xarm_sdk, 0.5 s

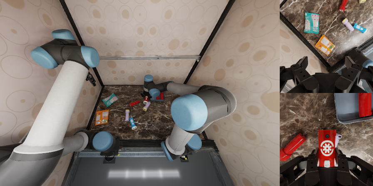R 426 -22 130, 1 0 -100, -23 -97 0, 34. L 319 396 468, 0 0 -100, -65 -76 0, 85. Camera -127 56 884, 64 -1 -77, -1 -100 0
right.set_servo_cartesian([425.7, -22.1, 130.1, -180.0, -0.3, -13.5])
right.set_gripper_position(336)
left.set_servo_cartesian([318.7, 395.9, 468.3, -179.9, 0.3, -40.3])
left.set_gripper_position(849)

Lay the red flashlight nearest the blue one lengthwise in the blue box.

right.set_servo_cartesian([550.1, -119.2, 119.6, -180.0, 0.0, -0.6])
right.set_gripper_position(3)
left.set_servo_cartesian([318.8, 395.9, 468.2, -179.9, 0.3, -40.4])
